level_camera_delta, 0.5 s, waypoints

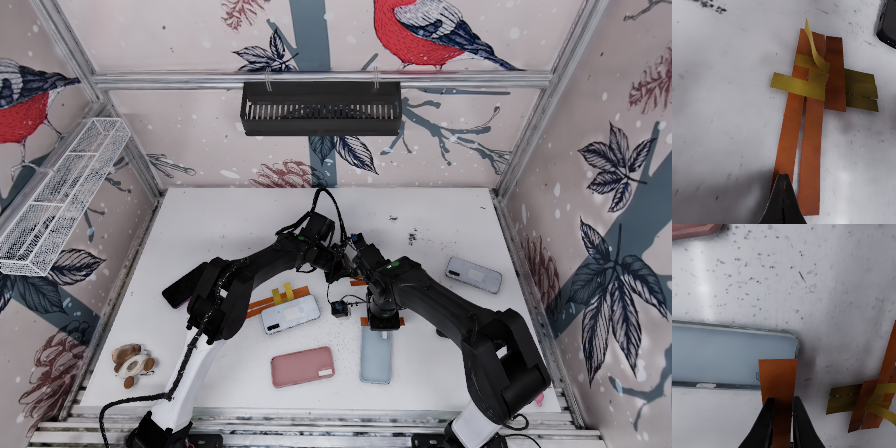R 91 841 373, -5 99 10, -3 -10 99, 16. L 39 896 534, 73 69 1, 19 -19 -96, 0. Camera 912, -1 78 62, 100 1 0

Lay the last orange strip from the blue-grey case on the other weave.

R547515576494501495495 L496510497497499503500
